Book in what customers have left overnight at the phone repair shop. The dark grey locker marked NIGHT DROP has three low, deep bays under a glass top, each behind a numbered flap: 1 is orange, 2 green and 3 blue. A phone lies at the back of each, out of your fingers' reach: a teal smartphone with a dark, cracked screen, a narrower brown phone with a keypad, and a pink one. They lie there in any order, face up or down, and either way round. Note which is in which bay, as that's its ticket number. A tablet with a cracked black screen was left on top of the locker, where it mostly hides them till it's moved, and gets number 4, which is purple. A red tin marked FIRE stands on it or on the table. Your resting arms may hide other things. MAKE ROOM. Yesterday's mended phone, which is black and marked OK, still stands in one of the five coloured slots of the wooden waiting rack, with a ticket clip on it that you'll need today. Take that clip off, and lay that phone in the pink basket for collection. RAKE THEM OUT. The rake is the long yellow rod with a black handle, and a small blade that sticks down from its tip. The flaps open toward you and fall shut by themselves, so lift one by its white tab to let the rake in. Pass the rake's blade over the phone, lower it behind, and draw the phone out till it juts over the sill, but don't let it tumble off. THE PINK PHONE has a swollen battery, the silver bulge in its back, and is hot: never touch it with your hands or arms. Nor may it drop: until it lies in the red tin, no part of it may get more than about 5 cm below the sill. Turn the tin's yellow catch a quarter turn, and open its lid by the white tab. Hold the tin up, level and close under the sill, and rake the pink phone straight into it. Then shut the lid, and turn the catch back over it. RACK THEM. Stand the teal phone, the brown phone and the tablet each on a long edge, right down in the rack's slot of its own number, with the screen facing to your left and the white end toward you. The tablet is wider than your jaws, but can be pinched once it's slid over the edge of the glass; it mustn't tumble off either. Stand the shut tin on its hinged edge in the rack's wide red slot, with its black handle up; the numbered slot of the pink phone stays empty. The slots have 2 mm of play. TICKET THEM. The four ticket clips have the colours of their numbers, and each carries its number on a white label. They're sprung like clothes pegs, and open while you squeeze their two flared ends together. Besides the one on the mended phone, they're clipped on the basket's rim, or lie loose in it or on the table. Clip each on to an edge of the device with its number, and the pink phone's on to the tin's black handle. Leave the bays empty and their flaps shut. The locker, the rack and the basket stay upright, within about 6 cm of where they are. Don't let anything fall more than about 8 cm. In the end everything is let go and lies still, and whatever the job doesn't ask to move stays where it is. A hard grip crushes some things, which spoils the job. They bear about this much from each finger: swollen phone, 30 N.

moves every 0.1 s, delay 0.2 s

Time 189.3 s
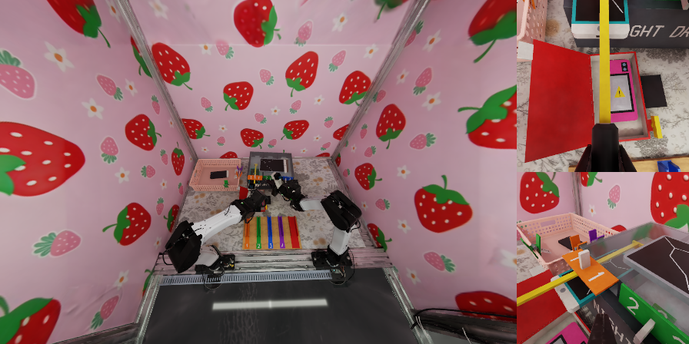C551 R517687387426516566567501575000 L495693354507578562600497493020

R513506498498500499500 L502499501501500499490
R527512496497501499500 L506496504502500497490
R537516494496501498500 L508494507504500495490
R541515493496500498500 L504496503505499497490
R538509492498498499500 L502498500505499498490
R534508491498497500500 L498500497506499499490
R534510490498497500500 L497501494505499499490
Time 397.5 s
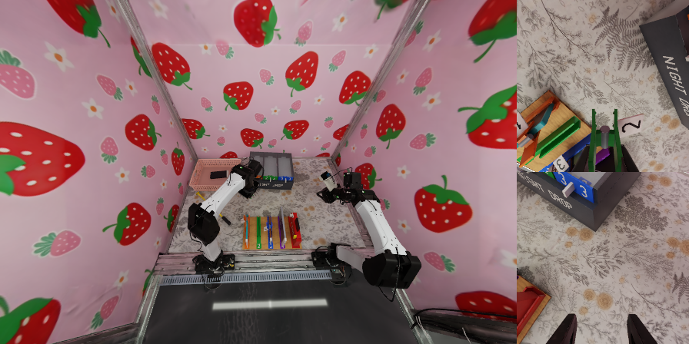C551 R590674359466577555585501552045 L495678357507598521563480575023

L534493474504517501500
L534493474505517500500
L534491475505517500500
L535489476505516499500
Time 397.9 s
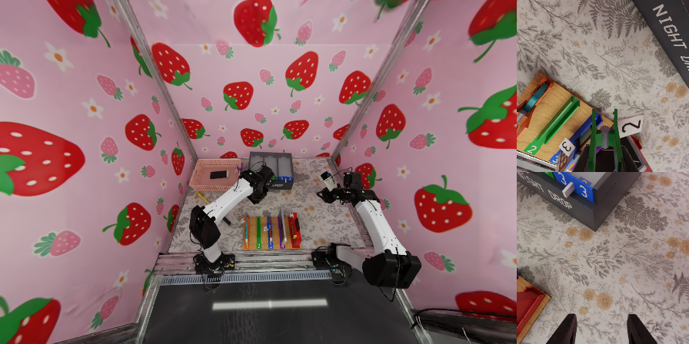C551 R590674359466577555585501552045 L507677348510597521575479562023

L536487477506516499500
L537488477505516499500
L537491477505517500500
L537496477504517501500
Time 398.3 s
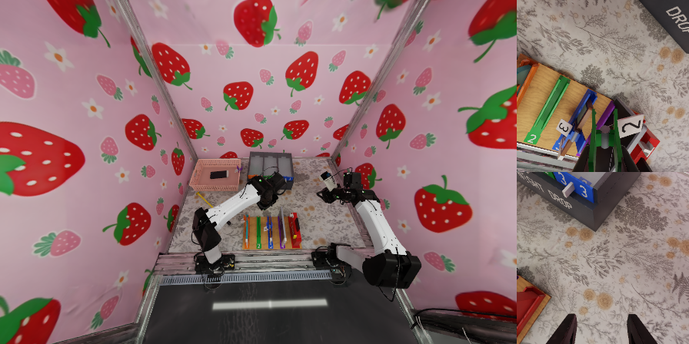C551 R590674359466577555585501552045 L519673340516596524584475547023

L537498477504517502500
L537498477504517501500
L537497477504517501500
L537496477504517501500
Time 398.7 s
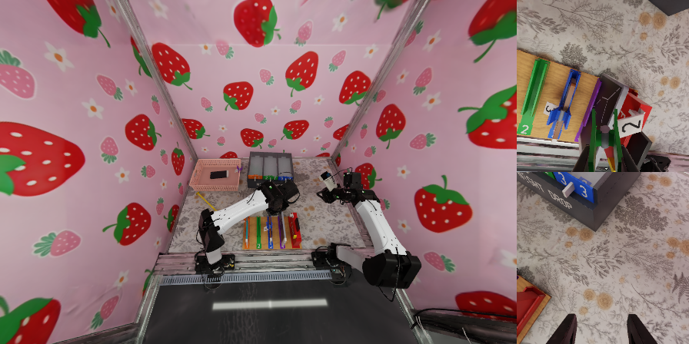C551 R590674359466577555585501552045 L530671331520595524591473531023

L536497478504516501500
L533499480503515501500
L527501483503513502500
L522501486502511502500
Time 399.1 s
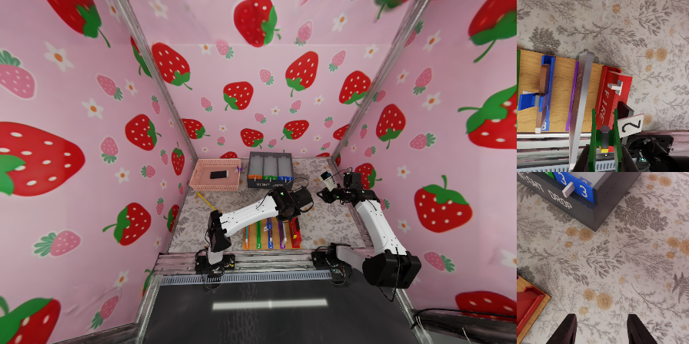C551 R590674359466577555585501552045 L542669323524594523595472514023

L519501489502509501500
L513502493502507501500
L510506496501505502500
L509510499501504503500
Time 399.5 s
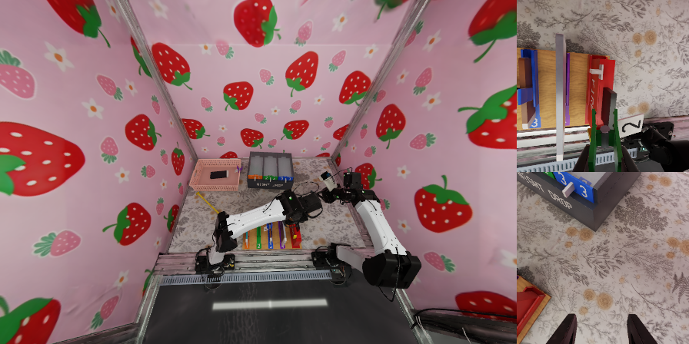C551 R590674359466577555585501552045 L548668320526594523596472506022

L510512500501503503500
L510513499501503503500
L510511498501503503500
L511510499501503502500
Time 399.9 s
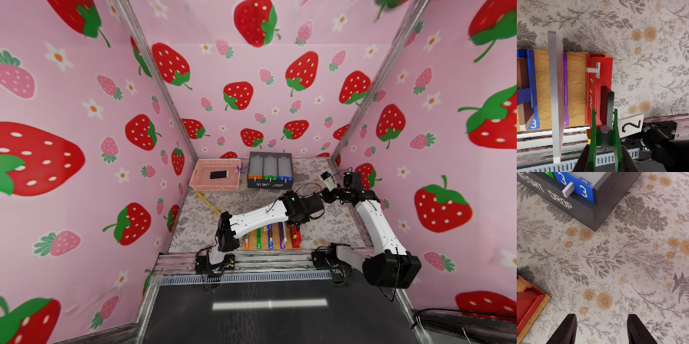C551 R590674359466577555585501552045 L549671319524595522597475504022

L510508499501503502500
L507507499501503502500
L506505499501503501500
L505504499
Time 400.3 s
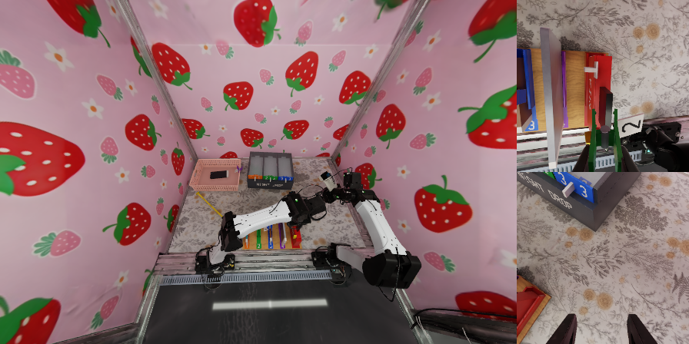C551 R590674359466577555585501552045 L550672319522595522597476504022

L505504499
L505504499
L504503500
L504503500
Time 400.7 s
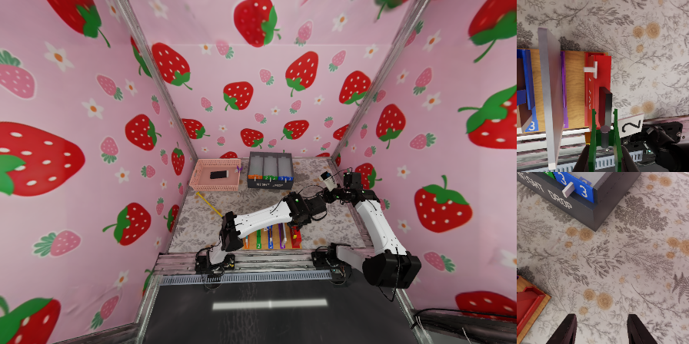C551 R590674359466577555585501552045 L551673319522595522597477502022

L503501501
L502499501
hold
hold
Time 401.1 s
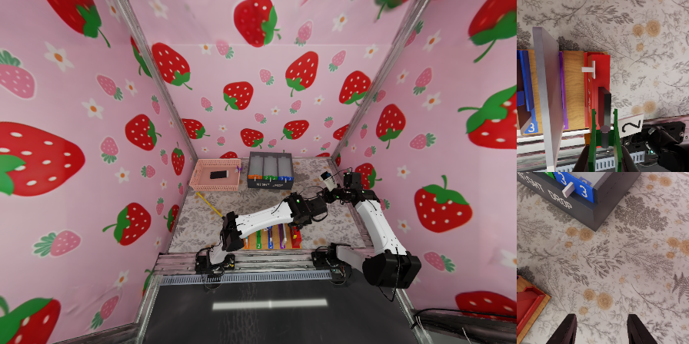C551 R590674359466577555585501552045 L551674319522595522597477501022

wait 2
L501499500
L502499500
L503504501
L502510501499499502500
L502515502498499504500
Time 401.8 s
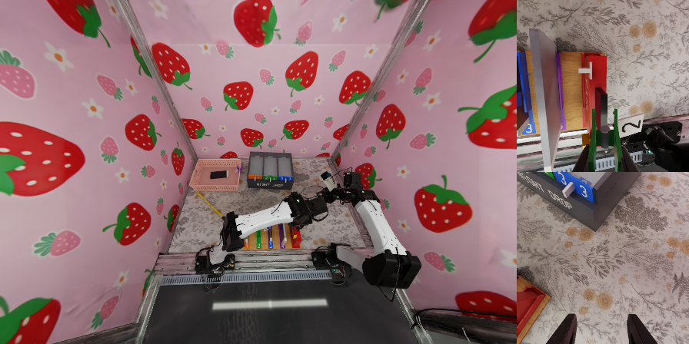C551 R590674359466577555586501552045 L552673319523595522597476501022

L502518503498499505500
L502517503498499505500
L500514503498499504500
L499510503499499503500
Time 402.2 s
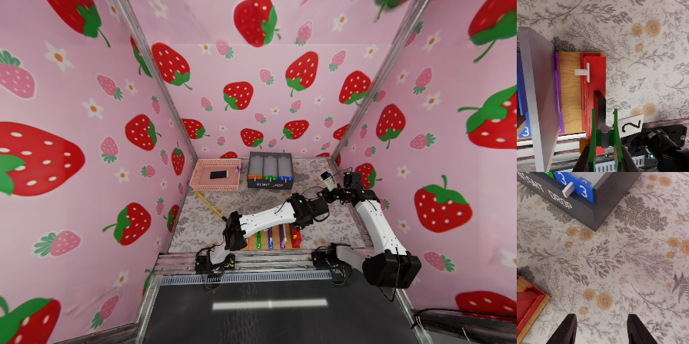C551 R590674359466577555586501552045 L554678320520596521598479501022

L498508503499499503500
L498506502
L498504502
L497502501499499501525
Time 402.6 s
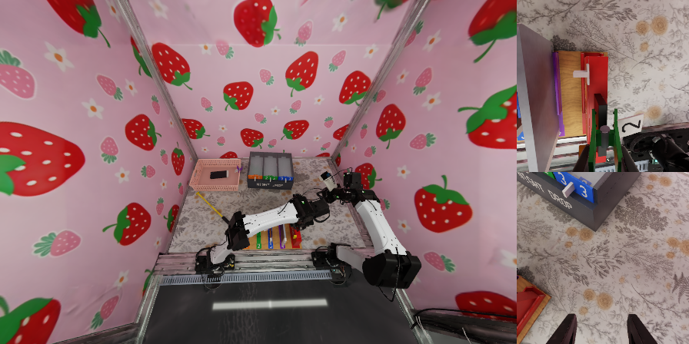C551 R590674359466577555586501552045 L555680320518596521598481501023

L497501501499499501525
L497501501499499501515
L497501501
L497501501
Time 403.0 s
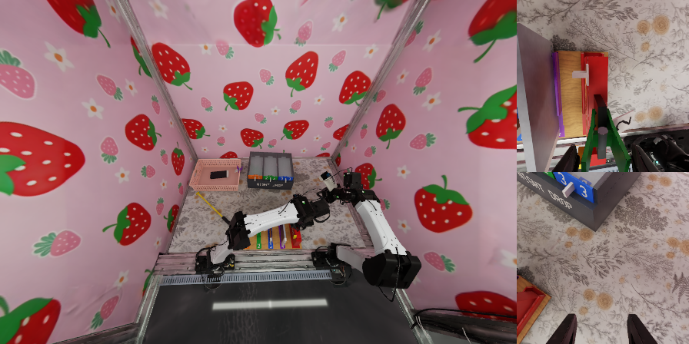C551 R590674359466577555586501552045 L555680320518596521598482501046

L497501501
L495482496501500496500
L492462492502501491500
L493463493502501491500
L492466494502501491500
L494477496501500494500
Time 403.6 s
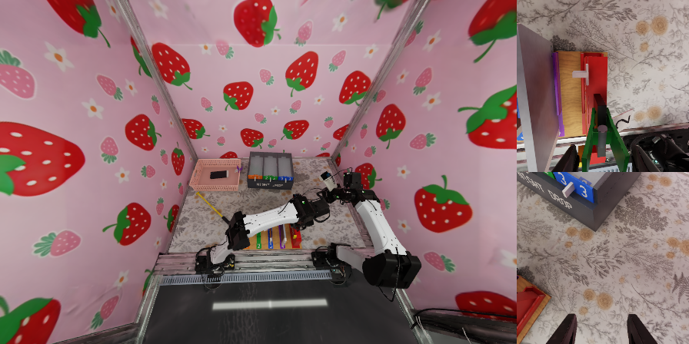C551 R590674359466577555586501552045 L554677320520595521598479501046

L496489496
L497494496
L497494497
L497495497
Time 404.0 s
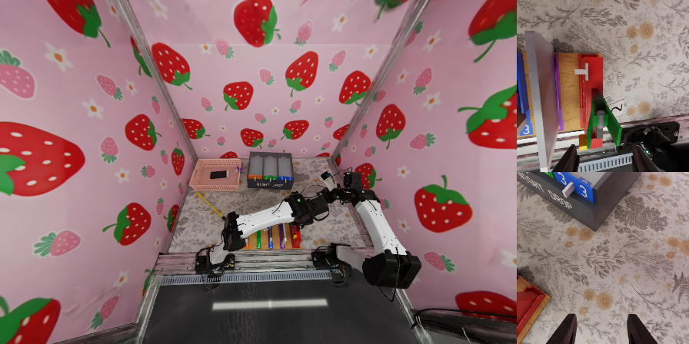C551 R590674359466577555586501552045 L553673320524595522597476501046

L497494497
L499494497
L501496498
L501499498
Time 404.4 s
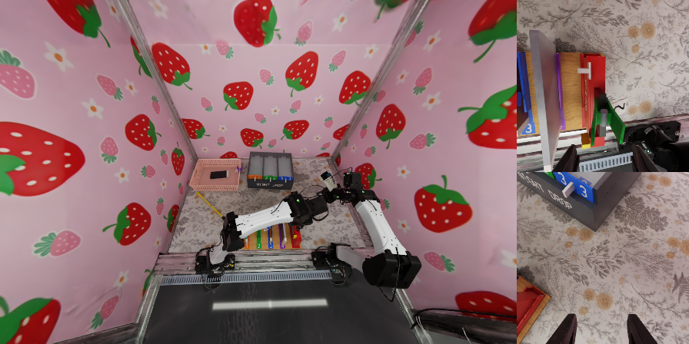C551 R590674359466577555586501552045 L552671319524594523597475501046

L502501499
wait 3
L491501511501501500510
L481501523503501500510
L472501532504502499506
